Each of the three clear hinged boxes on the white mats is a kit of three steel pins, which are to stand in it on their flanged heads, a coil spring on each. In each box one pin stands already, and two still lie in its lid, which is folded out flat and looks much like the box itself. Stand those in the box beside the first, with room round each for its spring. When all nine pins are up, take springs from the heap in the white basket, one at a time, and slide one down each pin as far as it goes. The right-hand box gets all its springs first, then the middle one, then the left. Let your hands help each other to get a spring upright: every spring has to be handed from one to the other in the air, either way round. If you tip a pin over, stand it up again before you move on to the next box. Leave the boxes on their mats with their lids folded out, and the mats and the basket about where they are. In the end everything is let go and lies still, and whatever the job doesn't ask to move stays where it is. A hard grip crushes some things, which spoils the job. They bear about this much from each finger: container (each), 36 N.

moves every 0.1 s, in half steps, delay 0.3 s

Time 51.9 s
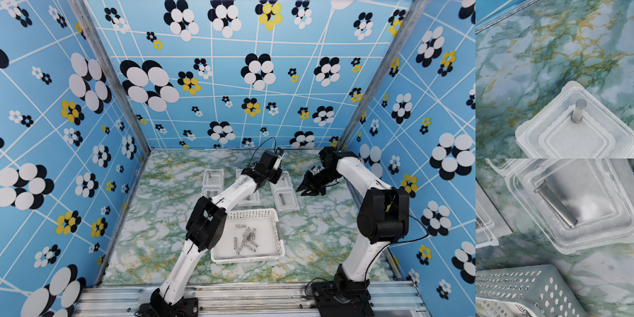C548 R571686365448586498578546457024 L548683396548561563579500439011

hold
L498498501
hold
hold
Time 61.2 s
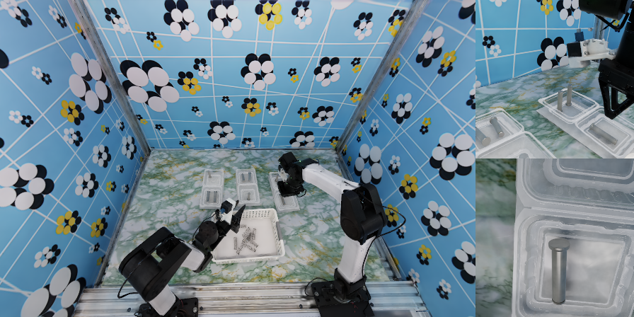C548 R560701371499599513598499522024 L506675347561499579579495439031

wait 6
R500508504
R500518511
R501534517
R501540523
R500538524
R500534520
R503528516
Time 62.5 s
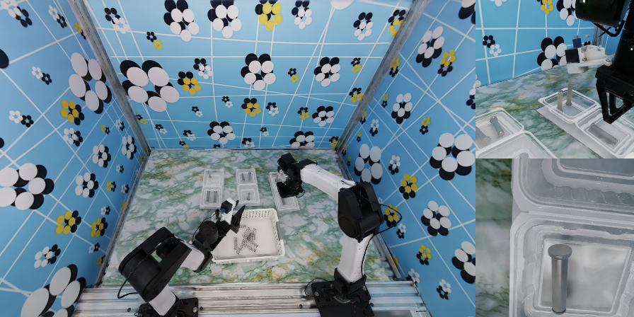C548 R560706372499599512598498522024 L506675347561500579579495439031

R503524512
R503520512
R502518510
R502518510
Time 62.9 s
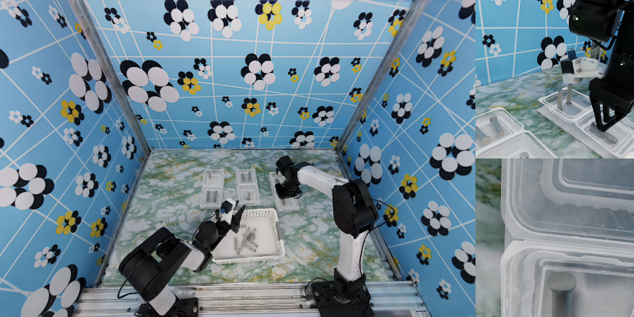C548 R560710373499599512598498522024 L506676347561500579579495439031

R503514507
R502512506
R502510506
R504510505
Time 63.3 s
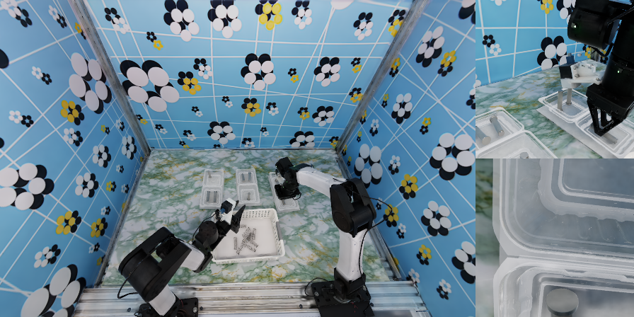C548 R559714374499599512598498522024 L506676347561500579579495439031

R503508503
R503506503
R503504503
R503504503
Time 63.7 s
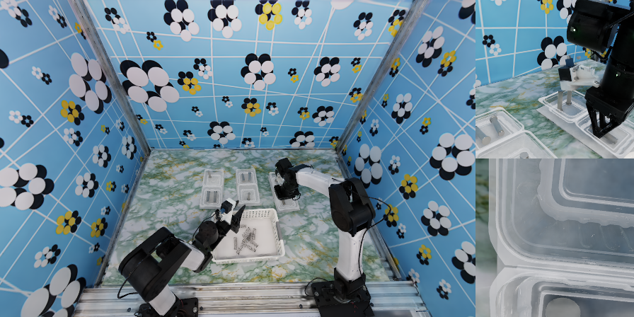C548 R559715374499599513598498522024 L506676347561500579579495439031

R503504503
R503502503
R503502501
hold
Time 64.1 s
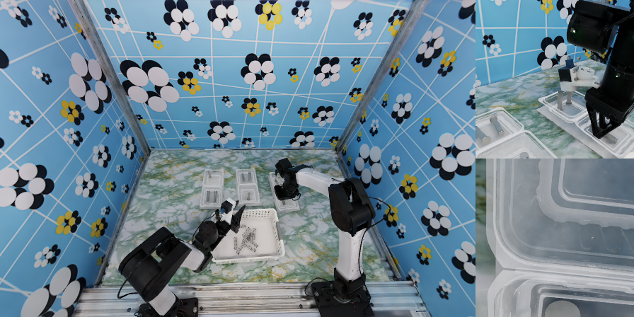C548 R559715375499599513598498522024 L506676347561500579579495439031

hold
R500500500500500500476
R500498500500502500476
R500498500500502500491
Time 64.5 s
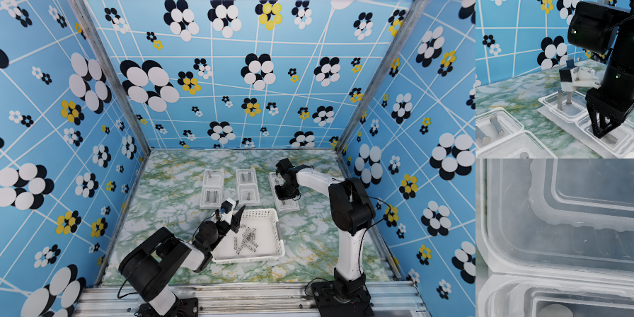C548 R560715375499599513598498522024 L506676347561500579579495439031

R500498500500502500490
R500498500500502500490
R498492501
R499484503503500501490
R497464508508500503490
R494444511514500507490
R493414514522500510490
R491388519529500511490
R492394517526500510490
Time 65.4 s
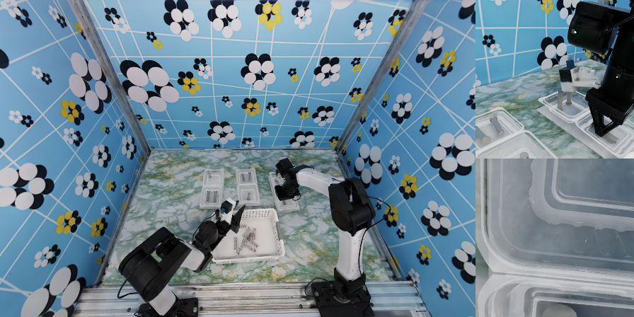C548 R560715375499599513598498522011 L506676347561500579579495439031

R488398514523504512490
R484402509515508515490
R475412502502514521490
R465414500493522525490
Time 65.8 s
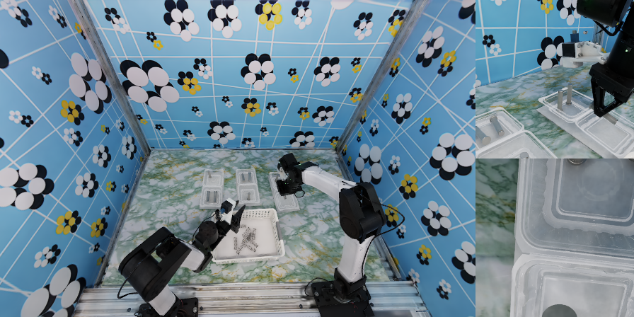C548 R559702377494597525598500522011 L506676347561500579579495439031

R457426492482528529490
R455446482471530530490
R457468475462532527490
R458482468455532528490
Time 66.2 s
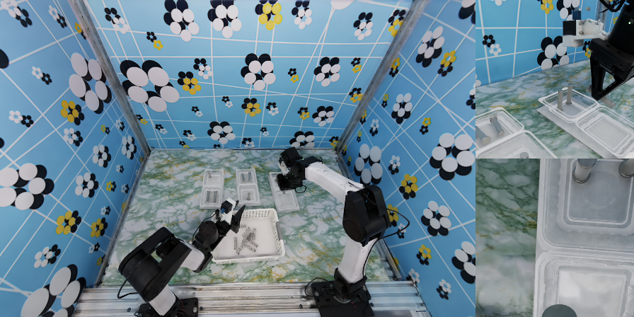C548 R555692379487596525599509514011 L506676347561500579579495439031

R459482465455534528490
R457474466455534528490
R457468471458534529490
R456468473456534530490
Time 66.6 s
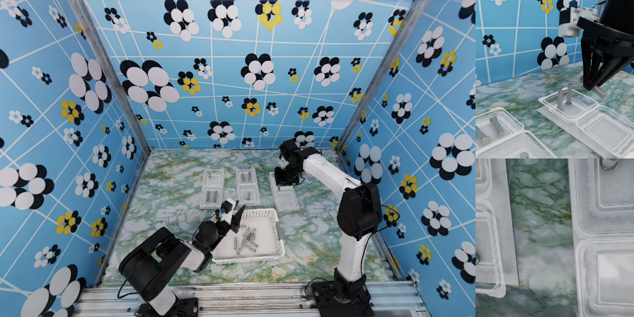C548 R550689377479597513598521499011 L506676347561500579579495439031

R459470470456534530490
R457470471456534530490
R457468471456534530490
R453464472454534531490
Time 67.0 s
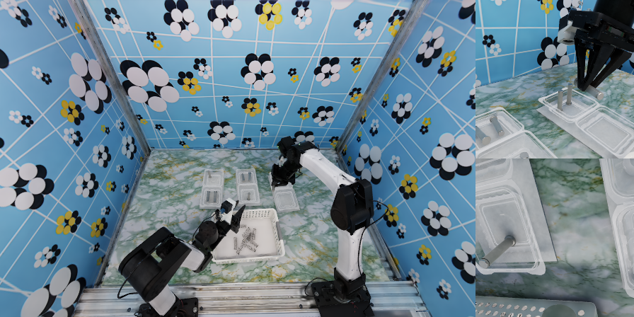C548 R543687374466594497592533476011 L506676347561500579579495439031

R454464474454534531490
R453462477454534531490
R453462477454532531490
R451460478457532532490
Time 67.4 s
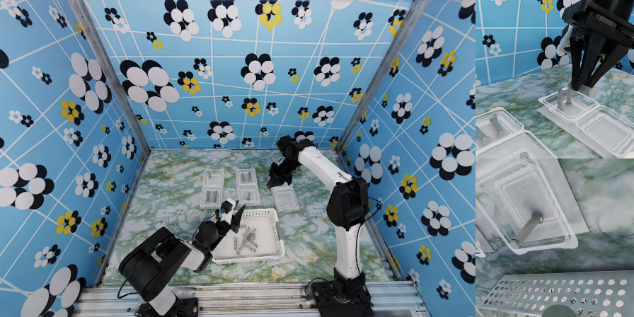C548 R538685372454588487583537458011 L506676347561500579579495439031

R451460478457532532490 L508496509
R451460478455534532490 L516492517
R456466480460528528490 L525486526
R461464484469524524490 L529484531
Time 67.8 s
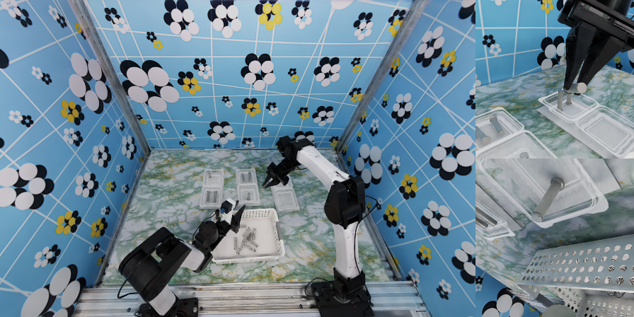C548 R531681369439577478568536437011 L506676347561500579579495439031

R467460490479518522490 L530492529
R474462490484514518490 L526502524
R478458490487510516490 L524510520495502504500
R480456489492508517490 L522510516495504504500
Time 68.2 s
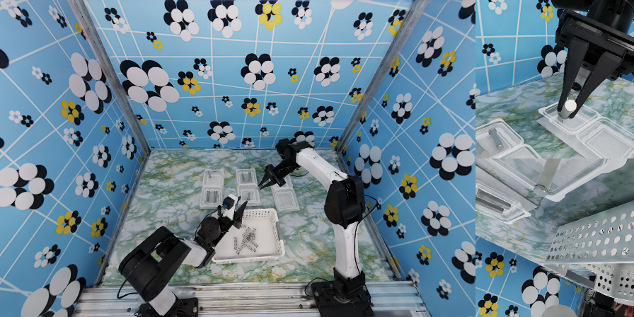C548 R527681367431567475557530423011 L508672350560497580579495439031

R482456488493506514490 L522508516497504503500
R483458486495506513490 L522506516
R482454488497506514490 L523504518
R484456487498504512490 L519506514
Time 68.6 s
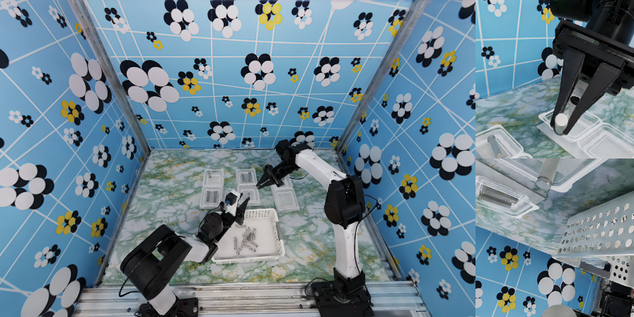C548 R525681367426562474551526418011 L510671353560498580580495440031

R484454489500502511490 L517508508
R486456488502500510490 L513512505
R488456488504498509490 L512512503
R487458486504498509490 L512510503
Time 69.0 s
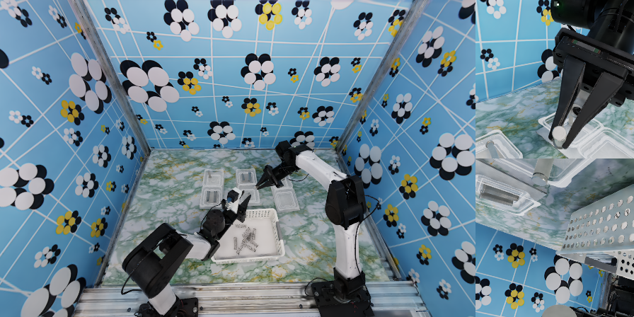C548 R524681367424560474548524415011 L512670355560498580580495440031

R487458486504498509490 L512508503
R490462487503498507490 L512506503
R494476492 L511502500
R499494498 L506502499
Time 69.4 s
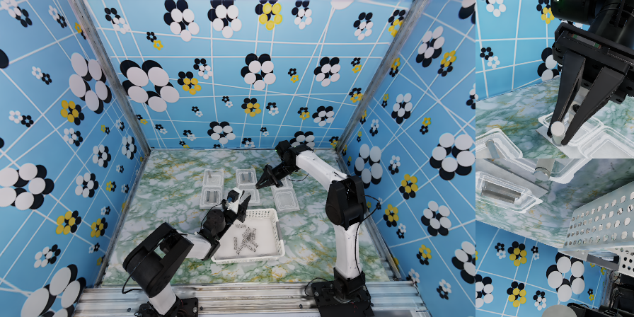C548 R523678366423559475547525415011 L512671355560499580580495440031

hold
R501504502
R501504502
R501504502
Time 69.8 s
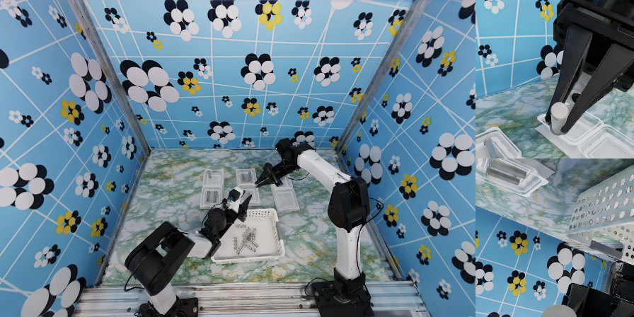C548 R522675365422557475547528416011 L513672356561500579579495439031

R501504502
R501504502
R501504502
R501504502
R501504502
R501504502
R501504502
R501504502
R501504502
R501504502
R501504502
R501504502
R501504502
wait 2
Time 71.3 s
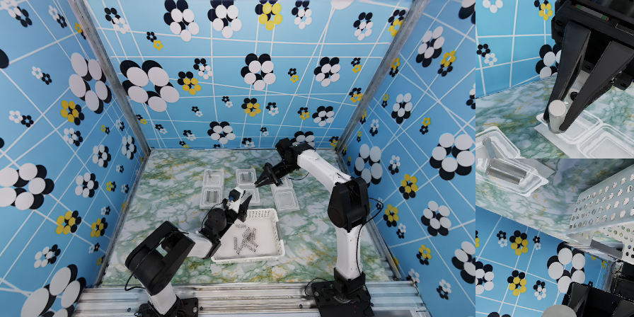C548 R522675366422557475547528416011 L513672356561500579579495439031

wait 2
L505496507
L512494512
L518492523
L522496525
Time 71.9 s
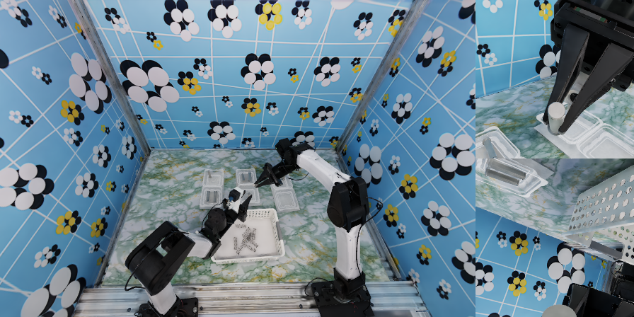C548 R522675366422557475547527416011 L513671356561500579579495439031

L520504526
L513510516495498504500
L510512513493498505500
L509512511495498504500
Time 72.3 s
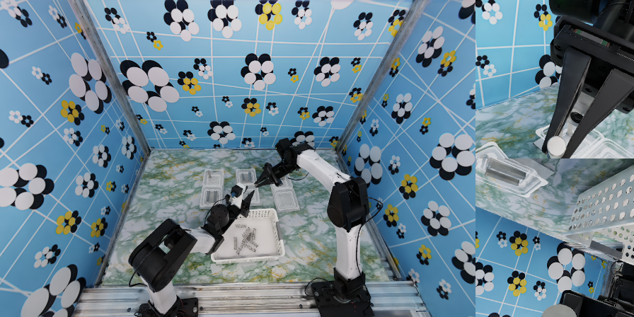C548 R522675366422557475547527416011 L516668360561496579579496439031

L510508513495498504500
L509510511495498504500
L507508510495498504500
L507506510494498502500
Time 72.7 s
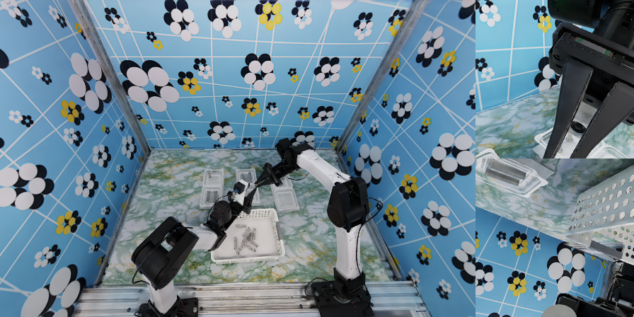C548 R522675366422557475547527416011 L518667362561496579579496439031

L506508508494498502500
L503510507494498502500
L502514504495498504500
L501514502495498504500
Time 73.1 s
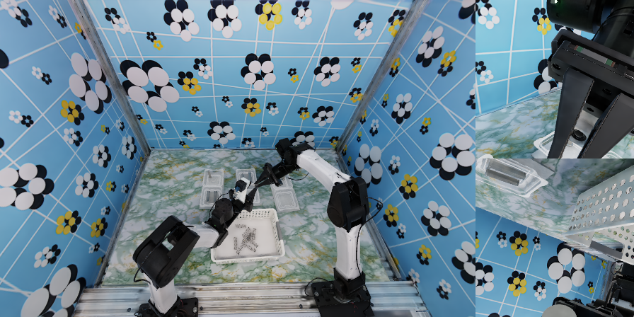C548 R522675366422557475547527416011 L519666364561496579579496439031

L501514502494498502500
L501512502494498502500
L501510502
L501506502
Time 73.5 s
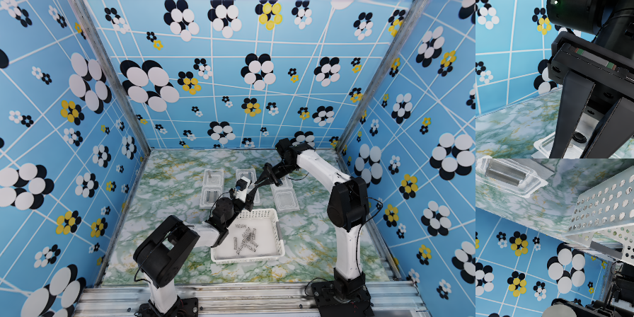C548 R522675366422557475547527416011 L519666364561497579579496439031

hold
hold
hold
L500500500500500500469
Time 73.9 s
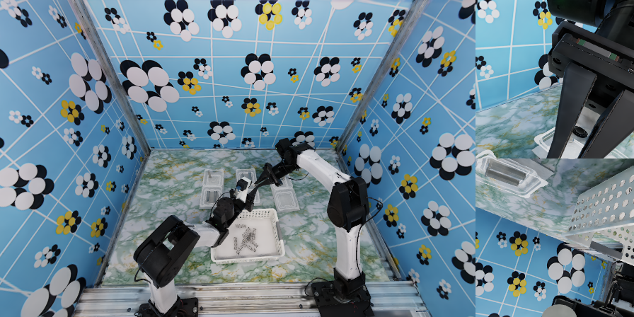C548 R522675366422557475547527416011 L519667364561499579579496439031

L500498500500500500469
L500498500500500500488
L500498500500500500491
L500498500500500500491
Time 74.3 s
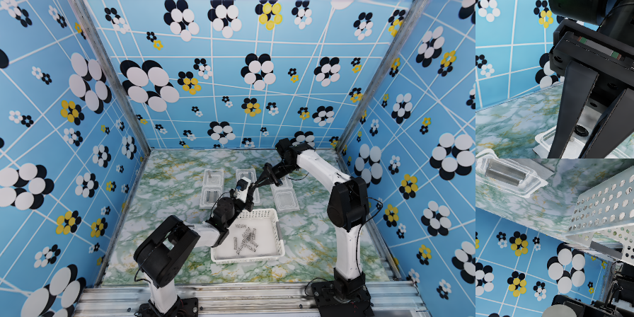C548 R522675366422557475547527416011 L519668364561499579579496439010

L500498500500500500491
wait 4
R500500500500500500514
R503500501500500500514
R503500503500500500519
R505498502500500500508 L499496498
R512494503 L499494498
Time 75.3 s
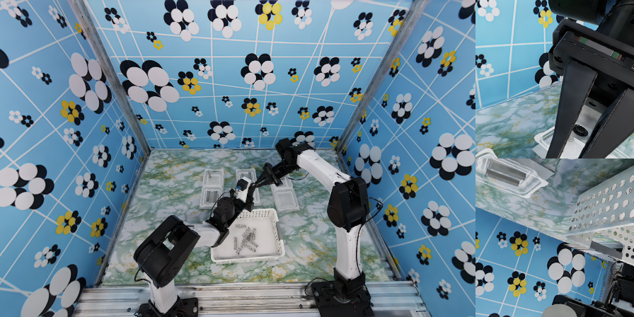C548 R522675366422557475547527416023 L519668364561500580579495439010

R519490505 L499492498
R541484509504498498500 L499492498
R558480508506498498500 L499494498
R576490500515494494500 L506496504501502502491
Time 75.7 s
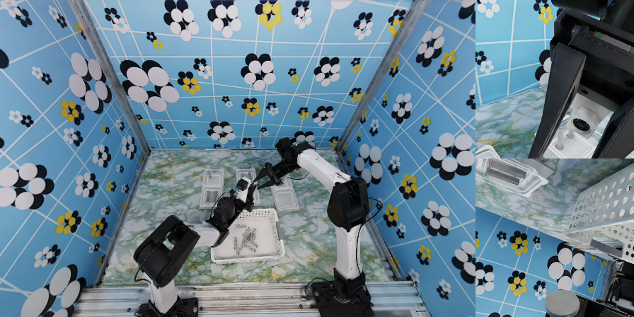C548 R523674366422557475547527416031 L519668364561501580579495439011

R587504491521488489500 L515500509497502503491
R573506483521486489500 L516502511495502504491
R576506474528484488500 L529516518488502512491
R581502470534482488500 L540536526480502520491
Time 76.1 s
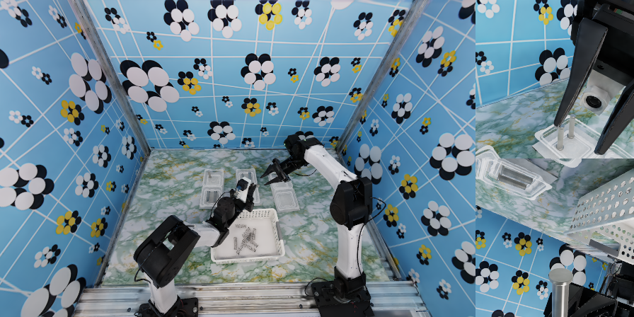C548 R532672369422559478546529416031 L520668365561500580579495439011

R585500470536482487500 L546544530477502523491
R590500476539482485494 L550560535473502527491
R591508478541482484494 L553576536466502532491
R584510477539482483500 L550578535467502534491
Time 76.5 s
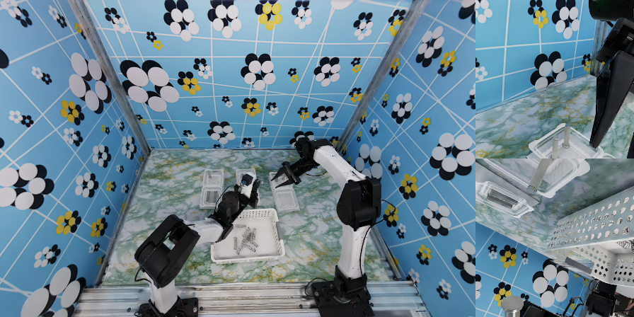C548 R546675367428567482553536423031 L526664369562503578578496438011

R585510481541480484500 L552580534465504535491
R586510487543478484500 L552584534464504537491
R578510488539480485500 L546580530465502535491
R577510486539480485500 L548584530464504537491
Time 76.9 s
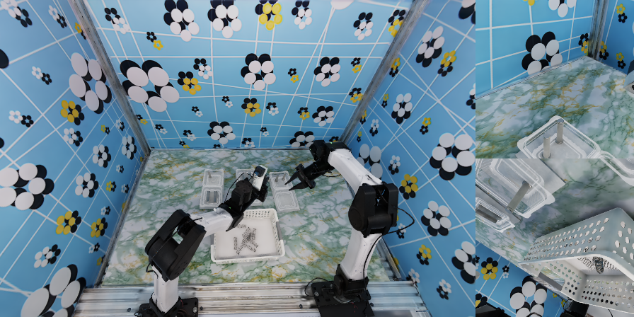C548 R559677365434574488559543432025 L536668375562518576578497437011

R571510487538480486500 L546586526464504537491
R562506488536482487500 L541582524466504537491
R549504492530484489500 L531582515467502534491
R534502494526486491500 L521578508470502531491
